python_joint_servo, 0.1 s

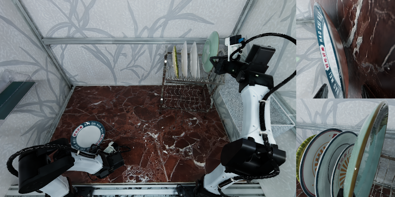R joints -20 99 111 -30 -45 -6, 484 -360 440, 88 42 -22, 41 -91 -11, 6. L joints -57 99 26 -25 -65 -7, 217 244 27, 73 54 -43, -37 -22 -90, 40. Camera -49 -59 799, 64 0 -77, 0 -100 0
right.servo_j([-0.355, 1.729, 1.931, -0.520, -0.793, -0.113])
right.gripper.move(0.006)
left.servo_j([-1.000, 1.728, 0.453, -0.430, -1.133, -0.124])
left.gripper.move(0.040)

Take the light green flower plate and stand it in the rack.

right.servo_j([-0.336, 1.759, 1.962, -0.540, -0.779, -0.133])
right.gripper.move(0.000)
left.servo_j([-0.959, 1.706, 0.433, -0.323, -1.118, -0.047])
